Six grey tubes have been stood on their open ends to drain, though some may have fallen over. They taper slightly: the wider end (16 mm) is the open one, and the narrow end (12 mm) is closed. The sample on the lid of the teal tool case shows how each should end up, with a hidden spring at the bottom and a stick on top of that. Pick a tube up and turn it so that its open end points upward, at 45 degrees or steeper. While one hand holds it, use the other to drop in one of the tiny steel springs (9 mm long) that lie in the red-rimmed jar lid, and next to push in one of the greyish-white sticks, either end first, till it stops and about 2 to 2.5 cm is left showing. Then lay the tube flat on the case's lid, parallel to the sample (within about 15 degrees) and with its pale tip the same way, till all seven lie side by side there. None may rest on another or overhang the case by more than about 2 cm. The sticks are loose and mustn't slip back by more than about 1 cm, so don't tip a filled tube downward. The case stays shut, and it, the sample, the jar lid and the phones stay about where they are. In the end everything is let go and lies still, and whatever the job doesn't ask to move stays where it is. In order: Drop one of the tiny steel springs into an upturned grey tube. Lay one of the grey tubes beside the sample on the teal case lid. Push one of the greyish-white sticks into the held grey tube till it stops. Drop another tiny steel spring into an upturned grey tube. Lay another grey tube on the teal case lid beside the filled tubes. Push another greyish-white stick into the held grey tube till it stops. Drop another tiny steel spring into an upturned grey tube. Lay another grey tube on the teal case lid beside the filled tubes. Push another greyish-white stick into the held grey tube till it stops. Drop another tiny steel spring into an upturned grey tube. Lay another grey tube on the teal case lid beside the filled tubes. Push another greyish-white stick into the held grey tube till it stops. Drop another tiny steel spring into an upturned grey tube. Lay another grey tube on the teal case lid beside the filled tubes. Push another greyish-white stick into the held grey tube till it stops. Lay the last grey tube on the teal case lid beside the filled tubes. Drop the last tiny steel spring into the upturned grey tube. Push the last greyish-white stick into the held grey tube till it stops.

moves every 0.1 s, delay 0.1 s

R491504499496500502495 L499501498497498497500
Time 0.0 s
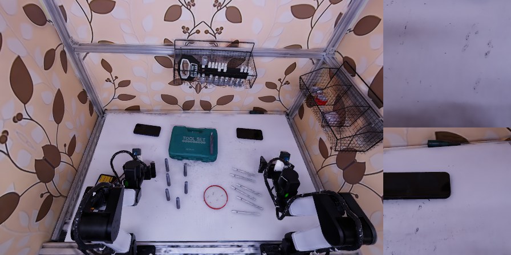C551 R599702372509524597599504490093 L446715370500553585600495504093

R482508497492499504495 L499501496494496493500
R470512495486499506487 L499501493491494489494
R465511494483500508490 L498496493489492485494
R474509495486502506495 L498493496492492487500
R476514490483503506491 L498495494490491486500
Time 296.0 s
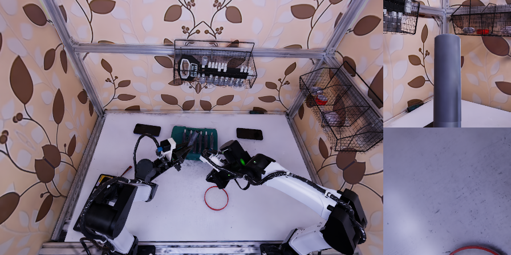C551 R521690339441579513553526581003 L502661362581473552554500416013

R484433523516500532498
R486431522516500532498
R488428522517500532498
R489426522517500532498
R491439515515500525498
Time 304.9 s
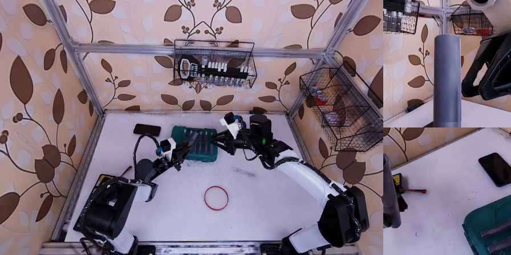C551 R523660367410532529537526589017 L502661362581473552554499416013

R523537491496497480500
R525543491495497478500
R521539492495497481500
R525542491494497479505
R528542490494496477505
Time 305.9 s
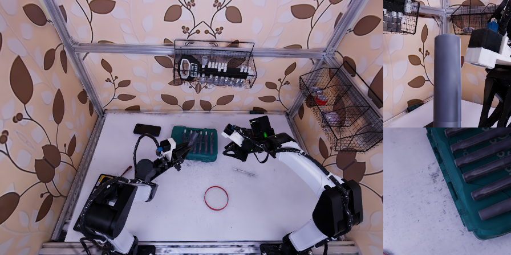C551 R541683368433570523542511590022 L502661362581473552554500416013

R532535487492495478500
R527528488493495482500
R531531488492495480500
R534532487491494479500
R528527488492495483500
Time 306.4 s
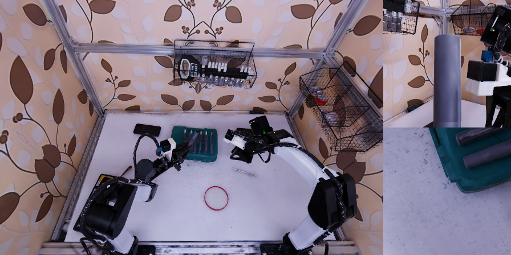C551 R550692368449584519541505591022 L502661362581473552554500416013

R529526487491495483500
R527523485491495483500
R527522486492495484500
R523520486492496486500
R521518486492496488500
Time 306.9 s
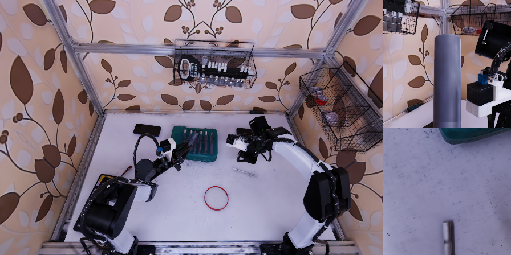C551 R559699369465593515538500592022 L502661362581473552554500416013

R518515486492497490500
R516513486492497491500
R515512486492497492500
R513511486492497492500
R513511486492497493500
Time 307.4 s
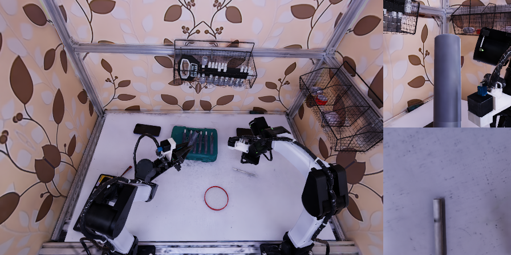C551 R564702369474596513536498593022 L502661362581473552554500416013

R513511486492497493500
R511510485492498494500
R508508485492498496500
R506506485493498497500
R505506485493498498500
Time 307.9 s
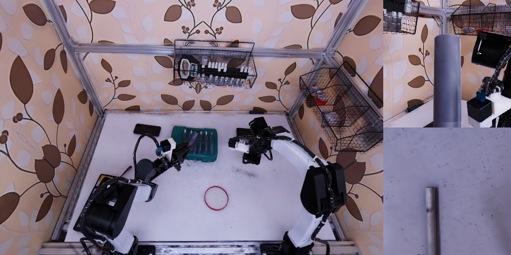C551 R567704370479597512535496593022 L502661362581473552554500416013

R504506485493499498500
R504506485493499498500
R503505486493499498500
R503504489495499499500
R501503493497499499500
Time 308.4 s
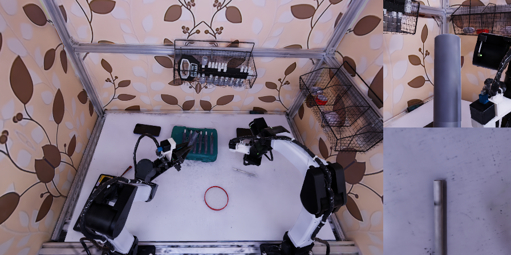C551 R568704367480598508534500594022 L502661362581473552554500416013

R501502496
R500501498
R500501498
hold
hold
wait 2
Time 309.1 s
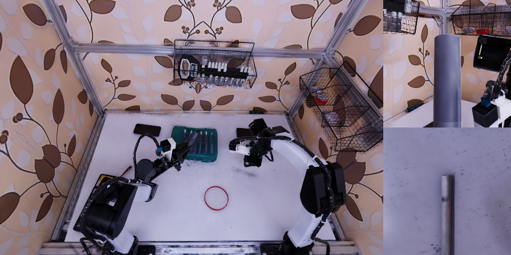C551 R568705366481598505534501594022 L502661362581473552554500416013

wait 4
R500499501
R500499502
R500499502
R499498502
R499498501
R499498501
R493509505502500501500
R486519508503500501500
R481527511504500501500
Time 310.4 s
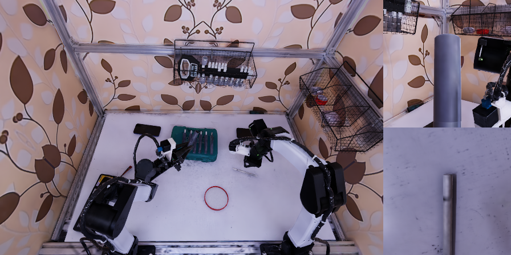C551 R568706366481598506534501594022 L502661362581473552554500416013

R478530511503499501500
R480530512503500501500
R484528512
R487523510502501501500
R489520509
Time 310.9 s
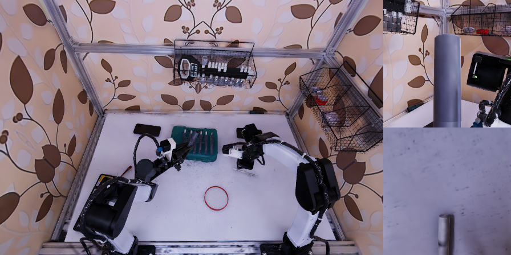C551 R561714369480597510532497595022 L502661362581473552554500416013

R492516505
R494516502
R496516500
R497518498496501499500
R497519498495501499500
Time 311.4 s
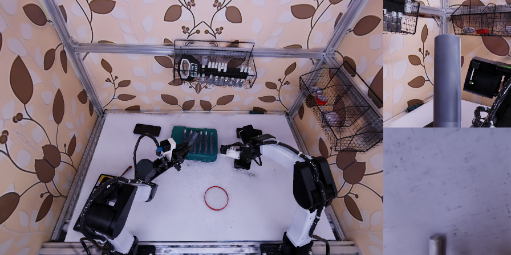C551 R560717371479597512532495595022 L502661362581473552554500416013

R497520497495501499500
R497515498497500499500
R497510499
R497509499
R497509498
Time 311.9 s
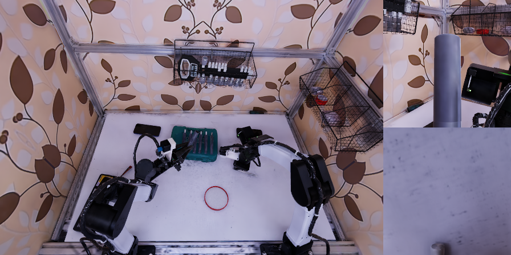C551 R560720370479597510532497595022 L502661362581473552554500416013

R498509498
R498509498
R498509498
R499506498
R500503499
hold
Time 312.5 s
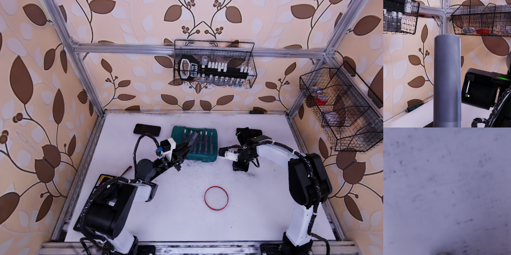C551 R559722370480598508532499595022 L502661362581473552554500416013

R500503500499501500500
R501505499
R501508498497500499500
R501509497497500499500
R501508498497500499500
R501503499
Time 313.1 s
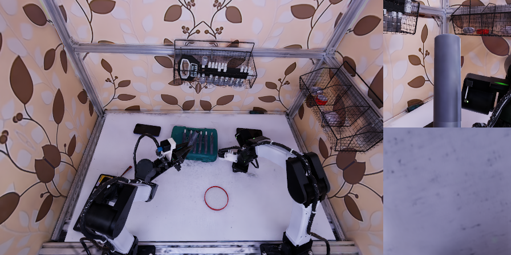C551 R559725369481598506532501595022 L502661362581473552554500416013

hold
hold
hold
R500500500499500500479
R500499500499500500479
R500499500499500500492
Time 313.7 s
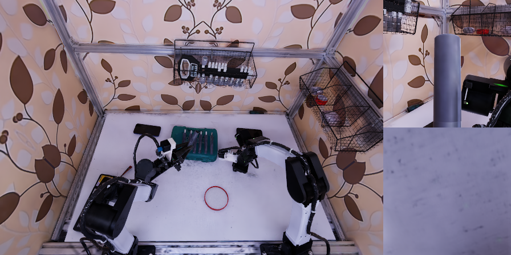C551 R559726369481598505532501595008 L502661362581473552554500416013

R500499501499500500494
R500498501500500500494
R500498501500500500494
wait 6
R500490501
R500481501
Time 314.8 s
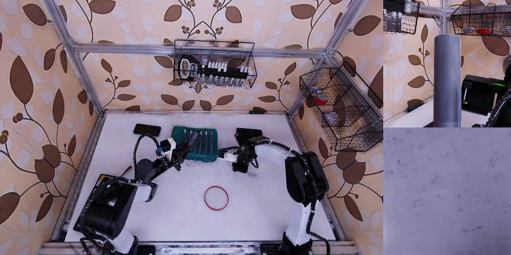C551 R559725369481598505532502595008 L502661362581473552554500416013

R493467500503503506494
R486455498506505511494
R478444496509508518494
R472436496511510523494
R468437494511511525494
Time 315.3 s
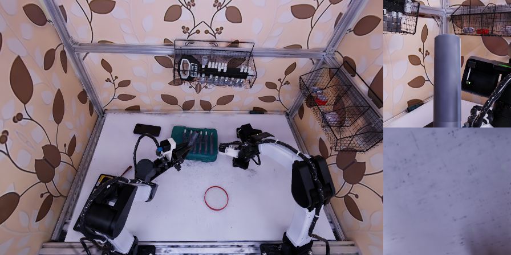C551 R556713370474596511538499593008 L502661362581473552554500416013

R467441494510511527494
R467442496510511527494
R468440497511511528494
R469437499512510529494
R470434499513510529494
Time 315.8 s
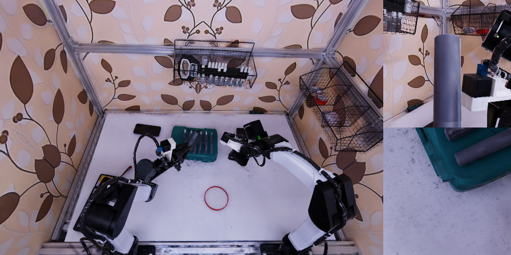C551 R546693368451583527551501586008 L502661362581473552554500416013

R471431500513510530494
R472430500514510530494
R474429500514509530494
R476427500514509530494
R478425501514509531494
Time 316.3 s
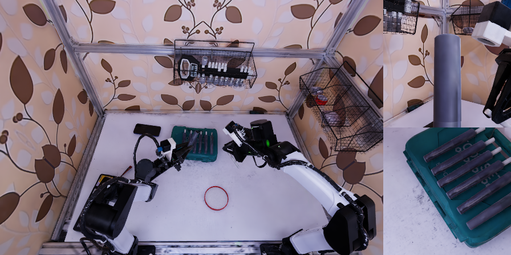C551 R537672367434561544561508579008 L502661362581473552554500416013

R480424500515509531494
R483424499515509531494
R486422498515510531494
R490421498516511531494
R492420498516511531494
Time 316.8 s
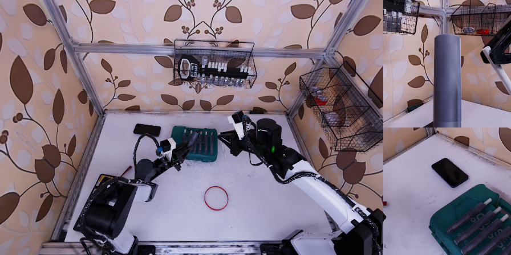C551 R529650366424533556564520574008 L502661362581473552554500416013

R496421497516511532494
R498421497516511532494
R502421495516512532494
R504420493517512533494
R504421496516511532494
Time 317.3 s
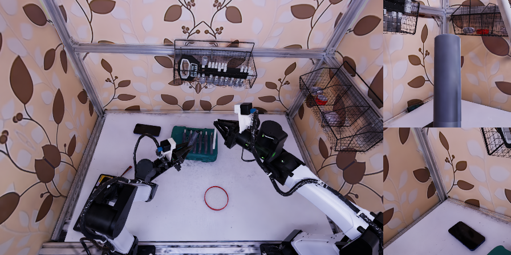C551 R524632366425506565564531571008 L502661362581473552554500416013

R504421499516510530494
R497434512513508523494
R492448520510506517494
R494465517508504511494
R496483511506503508494
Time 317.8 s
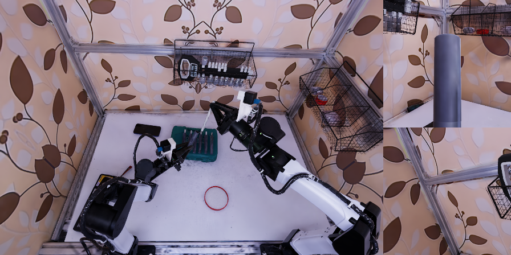C551 R518613371433480571561539569008 L502661362581473552554500416013

R499490505506502507494
R502487502507502508494
R503491499507502507494
R505494496506501506494
R505498496506501506494
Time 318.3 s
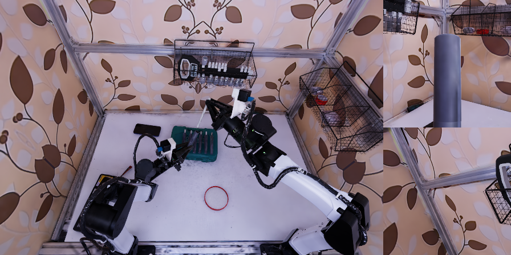C551 R516615374434479572561540568008 L502661362581473552554500416013

R505498496505501505494
R505497495505501505494
R505496495505501505494
R505498495505501505494
R505498495505501505494
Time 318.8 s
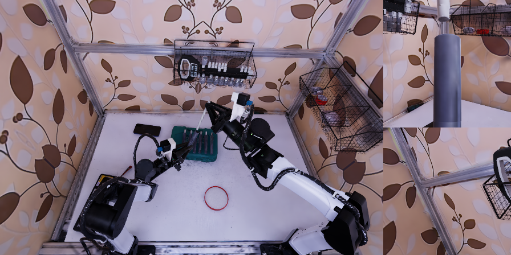C551 R516618374434478572561540568008 L502661362581473552554500416013

R505494495505501505494
R505491495505501505494
R505489495505501505494
R505490495505501505494
R505491496505501505494
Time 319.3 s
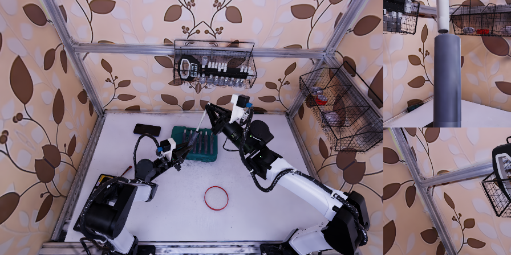C551 R516620374434477572561540568008 L502661362581473552554500416013

R505491496504501504494
R504491496504501504494
R504490496503501503494
R503492496503501503494
R502494497
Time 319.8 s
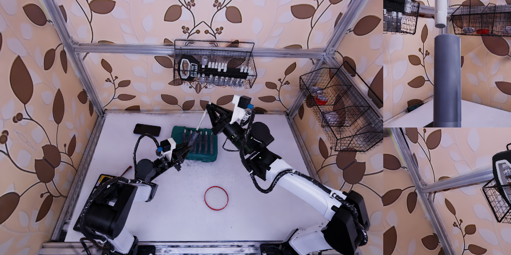C551 R517619374436474572560540569008 L502661362581473552554500416013

R502496498
R502497498
R501498499
R501498499
R501498499
hold
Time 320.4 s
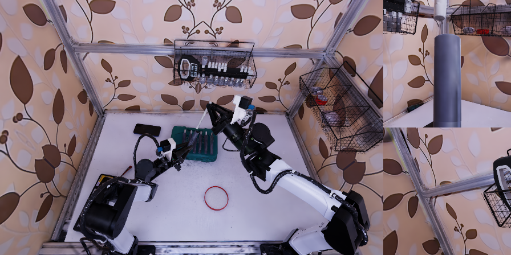C551 R517618374436472572560540569008 L502661362581473552554500416013

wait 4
R499502501
R499502501
hold
hold
R500504500
R501507499 L501500501
R501507499 L501500501
R501505499 L500500501
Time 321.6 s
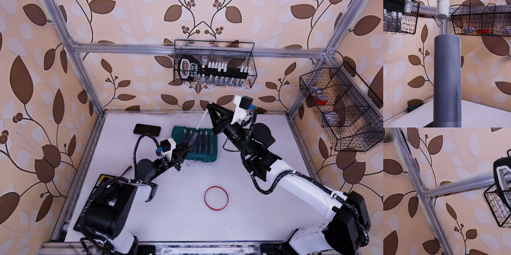C551 R517618373436472572560540569008 L502661362581473552554500416013

hold
R501498498
R501498498
R501498498
R501498498
R501498499
R501497499
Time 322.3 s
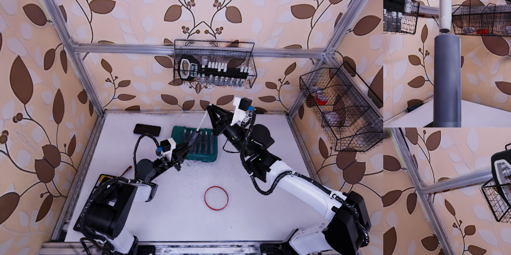C551 R517620373436473572561540569008 L502661362581473552554500416013

R501498499
hold
hold
hold
hold
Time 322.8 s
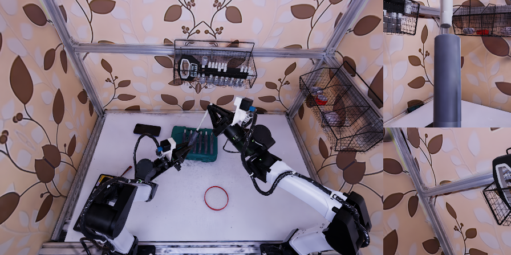C551 R517619373437471572560540569008 L502661362581473552554500416013

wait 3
R499503501499500499494
R499504501
R499507501498500498494
R499510501498499498494
R499512501497499498494
R499512502497500498494
R499508502
R500505501
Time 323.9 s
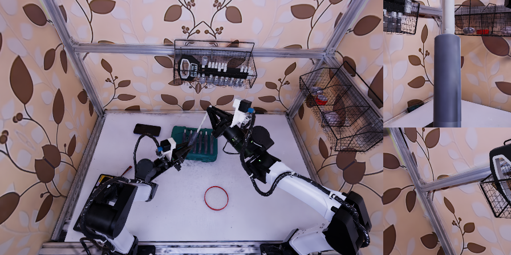C551 R517622373436474572561540568008 L502661362581473552554500416013

R500504501
R500504501
R499503501
R500502501
R500502501
R499502501
R499502501
R500502501
hold
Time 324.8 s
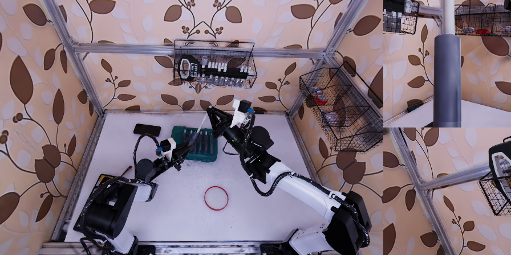C551 R517622373436474572561541568008 L502661362581473552554500416013

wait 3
R496509498
R492518495
R487530492
R485534492
R487531494
